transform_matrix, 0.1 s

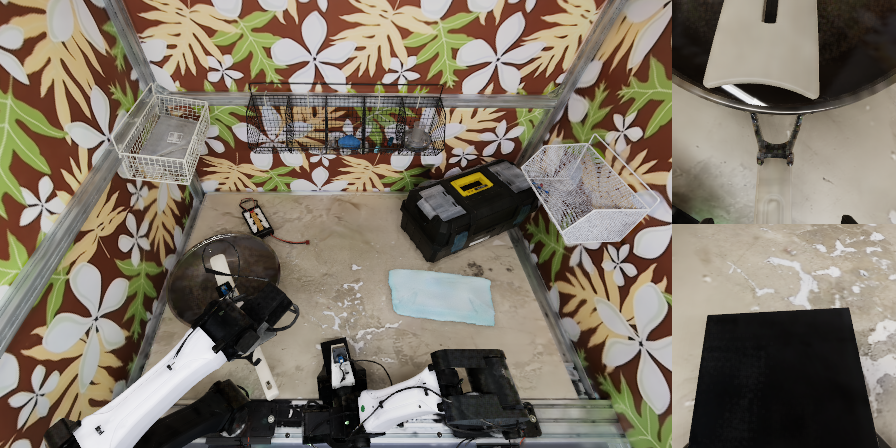R 111 57 30, 80 14 -58, 16 -99 0, 70. L 151 266 158, 36 22 -91, 54 -84 1, 60. Camera -116 69 887, 63 0 -78, 0 -100 0
right matrix: 0.571 0.163 0.804 0.111 0.091 -0.987 0.135 0.057 0.816 -0.004 -0.579 0.030; gripper: 0.070
left matrix: 0.761 0.542 0.357 0.151 0.496 -0.840 0.219 0.266 0.418 0.010 -0.908 0.158; gripper: 0.060

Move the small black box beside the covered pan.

right matrix: 0.571 0.163 0.805 0.111 0.092 -0.987 0.135 0.057 0.816 -0.003 -0.578 0.030; gripper: 0.036
left matrix: 0.761 0.542 0.356 0.151 0.496 -0.840 0.218 0.266 0.418 0.010 -0.909 0.157; gripper: 0.061
